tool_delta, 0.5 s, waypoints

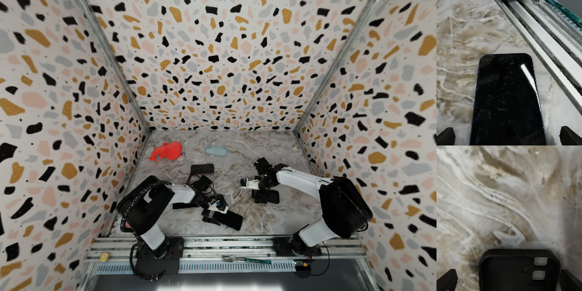R 221 767 298, -17 99 -1, 20 4 98, 94. L 29 768 190, 75 56 -35, -41 -1 -91, 94. Camera 794, 1 77 64, 100 -1 0

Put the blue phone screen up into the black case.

R498509512496500502500 L486501505502498498500
